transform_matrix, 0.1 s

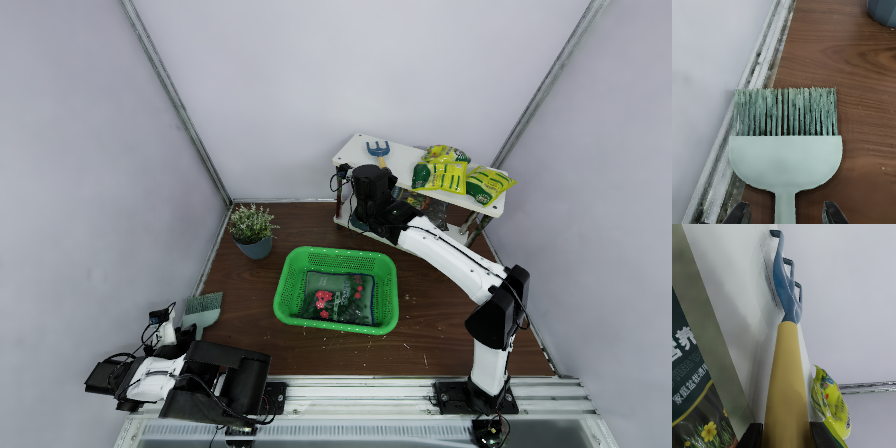R 489 -72 371, 92 -35 -16, 5 -31 95, 23. L 152 498 91, 80 17 -57, 21 -98 1, 40. Camera -49 62 792, 65 0 -76, 0 -100 -1
right matrix: 0.378 0.049 0.925 0.489 0.886 -0.310 -0.346 -0.072 0.269 0.950 -0.160 0.371; gripper: 0.023
left matrix: 0.557 0.210 0.803 0.152 0.124 -0.978 0.170 0.498 0.821 0.005 -0.571 0.091; gripper: 0.040

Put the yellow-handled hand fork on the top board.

right matrix: 0.373 0.039 0.927 0.490 0.881 -0.329 -0.341 -0.068 0.291 0.944 -0.157 0.365; gripper: 0.013
left matrix: 0.551 0.206 0.809 0.153 0.125 -0.979 0.164 0.494 0.825 0.010 -0.565 0.091
